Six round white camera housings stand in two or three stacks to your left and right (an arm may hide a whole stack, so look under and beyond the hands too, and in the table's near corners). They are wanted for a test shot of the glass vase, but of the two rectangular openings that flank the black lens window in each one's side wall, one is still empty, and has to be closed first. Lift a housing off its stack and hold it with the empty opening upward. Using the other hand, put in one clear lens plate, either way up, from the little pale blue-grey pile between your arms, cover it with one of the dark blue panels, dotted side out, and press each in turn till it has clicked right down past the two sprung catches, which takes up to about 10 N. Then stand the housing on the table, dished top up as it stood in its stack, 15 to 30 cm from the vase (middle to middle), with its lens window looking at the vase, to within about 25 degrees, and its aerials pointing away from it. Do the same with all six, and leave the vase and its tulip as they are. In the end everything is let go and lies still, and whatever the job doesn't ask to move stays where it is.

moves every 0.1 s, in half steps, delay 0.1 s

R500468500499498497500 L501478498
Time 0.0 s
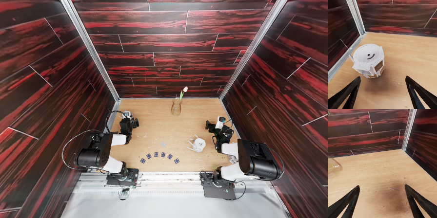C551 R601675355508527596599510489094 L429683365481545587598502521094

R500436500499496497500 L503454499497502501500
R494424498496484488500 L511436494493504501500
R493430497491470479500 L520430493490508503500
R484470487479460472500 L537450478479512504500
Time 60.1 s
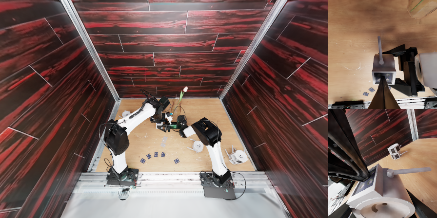C551 R489677348400503506507550586072 L491666348503598518600498495000

R497484501507498505490 L499540502491500505500
R497484501507498505490 L499540502491500505500
R497484501507498505490 L499540502491500505500
R497486501507498505490 L497542501491500505500
R497488501506498502490 L497544501491500505500
R497490501 L497546501491500507500
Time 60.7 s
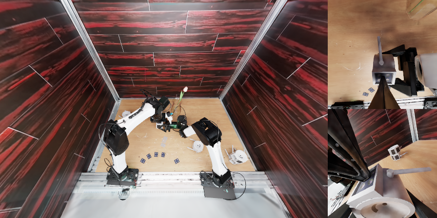C551 R489676349400502506506549587072 L492665348504598519600497495000

R498494499 L497548501491500507500
R496496498 L497550501491500507500
R496496498 L498550499488500508500
R498496499 L498552499488500508500
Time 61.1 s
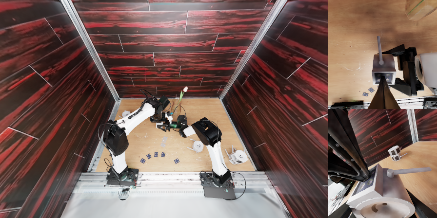C551 R489675349400502506506548587072 L492664348504598520600497495000

L498552499488500508500
L498554499488500508500
L498554499488500508500
L498558499488504493500
L500562500486508475500
L499570502488506478500
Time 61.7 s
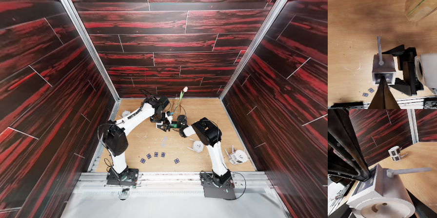C551 R488675349400502505505548588072 L492665348510597520599491494000

L501576507487506488500
L501582507487506501500
L498582504486504507500
R497496497 L495586502486504507500
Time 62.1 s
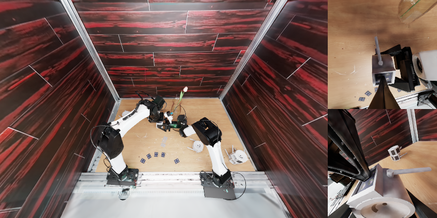C551 R489676349400502506506548587072 L492665349519596521598482493000

R495494496 L495590502485504509500
R495494496 L493594501485502509500
R496492494 L491594501485502511500
R496490494505498504490 L491592501485502511500
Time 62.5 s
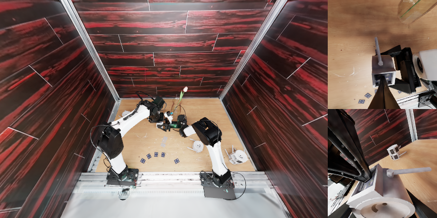C551 R489677350400504506507550586072 L492667349519596522598482492000

R496486494507498505490 L492588499483502510500
R497484492507498505490 L492586499483502510500
R497484492509498504490 L491586496471504512500
R497484492509498504490 L492586494460506514500
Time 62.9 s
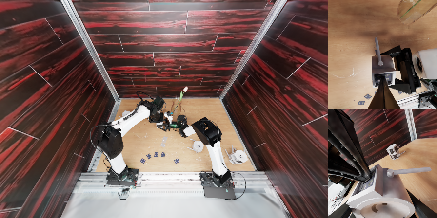C551 R489677350400504507508551586072 L492667350520596521598481492000

R497486492509498504490 L490586494451508514500
R497484492509496504490 L491586490446508515500
R497484490509496504490 L492588488456508512500
R497484490509496504490 L492588488467506512500
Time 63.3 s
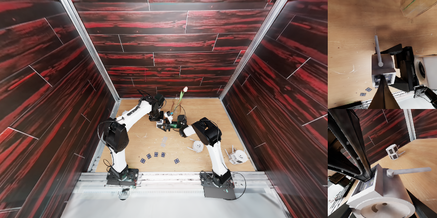C551 R489677350400504508509551585072 L492667350519598505598481493000

R497484490509496504490 L492588488476506512500
R499484491509496504490 L493588491478504512500
R500486494508498506490 L494586493480504511500
R502486496507498505490 L495586496480504511500
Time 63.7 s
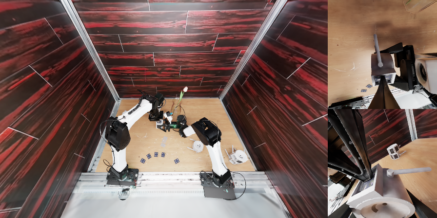C551 R488677349400504506507551586072 L491667349519598503598481493000

R501484498507500505490 L496586498482504512500
R503484499507500505490 L496586498482504512500
R502486501505502504490 L496586500483504510500
R503486503507502505490 L496584500485504511500
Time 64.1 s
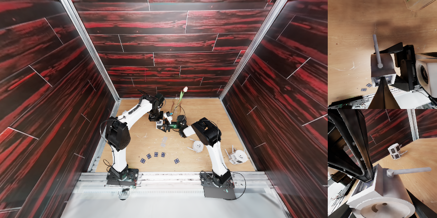C551 R488677348400504505506550586072 L491667349519598501598481493000

R503486503507502505490 L497584501485504511500
R502486505507502505490 L496584500485504511500
R500486504507502505490 L496570498485504511500
R500486504505502504490 L495554496485504511500
R500486504505502504490 L496540494485504511500
R500490504 L495528491485504511500
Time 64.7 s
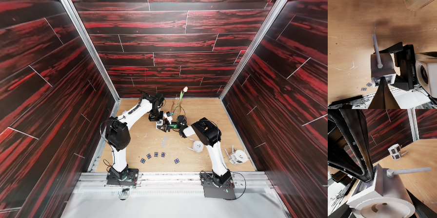C551 R488676348400502505505548587072 L491666348519598501598481493000

R502496505 L495508491497500518500
R504506506 L495490491511498526500
R503516508493502495490 L495472491521494532500
R504522510490504494490 L495452491529492534500
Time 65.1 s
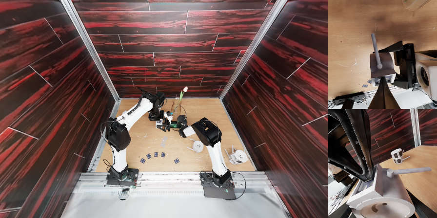C551 R488671347400497503501542591072 L492661346512599506599489492000

R504534512486506492490 L483446499522494524500
R504552512481508488490 L469446507514498514500
R531570508462516476490 L446454515507500509500
R555578503452526465490 L433456520505504509500
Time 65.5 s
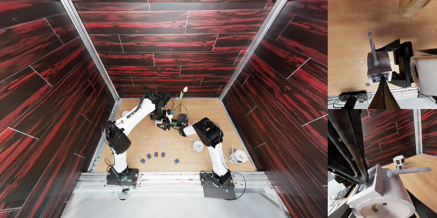C551 R488666347400494502500537593072 L491653346505599515600496492000

R577572501443532459490 L418466525503510508500
R588558508446538458490 L412474531503516508500
R593562516444540458490 L408486534501520507540
R593580510439540453490 L410494535500522506540
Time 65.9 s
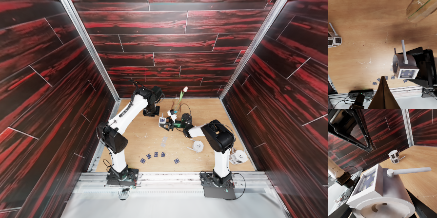C551 R498663347402507517518549585072 L478648351503599517599498490015

R595596504434538451490 L415502534498526506540
R598602499431538452490 L417508533498526506540
R600602498431538452490 L419510534498528506540
R603602492431538452490 L421514535496528505527
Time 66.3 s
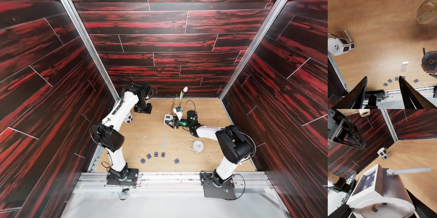C551 R510663351408524532540558571072 L463647356501599517598501483083

R603600490430536454490 L422516537496528505511
R601592491432536455490 L423520540496526505500
R600582493434536456490 L424526544496526505500
R600574493436536456490 L424534544493526506500
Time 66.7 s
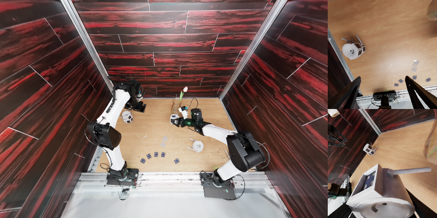C551 R522668353421546540561563549072 L449647361500599517597504474093

R601572490435536458490 L425538547491526505500
R603572486435534458490 L424538549494526504500
R603572481434534460490 L425540547494526504500
R603574480432534459490 L424542544494526504500
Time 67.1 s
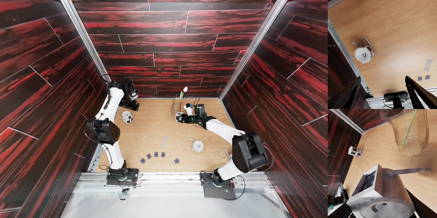C551 R535667359436563544576559527072 L436650367499599515594507466093

R602580479430536460490 L425544545495526502500
R600590478426536459490 L427546546495526502500
R601596474423538460490 L435552543493524501500
R600594472423538460490 L443554539491522501500
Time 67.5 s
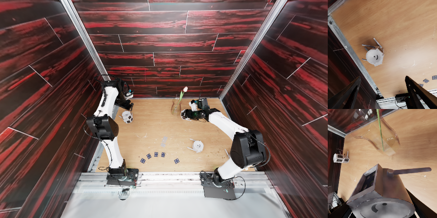C551 R546668365453578542587549505072 L424654372497599514590509458093

R601590470425538463490 L457558530490520498500
R601586470425538463490 L467558523490518498500
R600588467425540463490 L477556514488514497500
R596588466425540463490 L485556515488512497500
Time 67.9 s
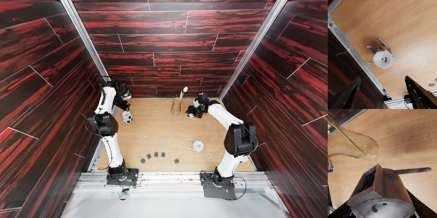C551 R558671372472590534592536482072 L418660375497599510587508452093

R592594460425540463490 L489546515491510496500
R588598458422540464490 L493536512493506497500
R574610446427536468490 L493528508495504496500
R560614434433528473490 L493524506495502496500
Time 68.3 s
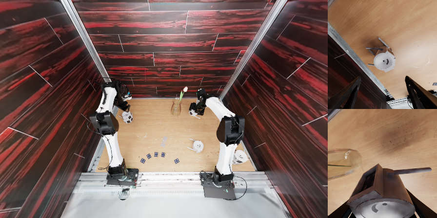C551 R566677379488597523590520461072 L417662376497600509585507449093

R547610418440522478490 L495524507495502496500
R537596420449516483490 L495524507495502496500
R529586430455512488490 L496522505
R526582431459508490490 L499518502
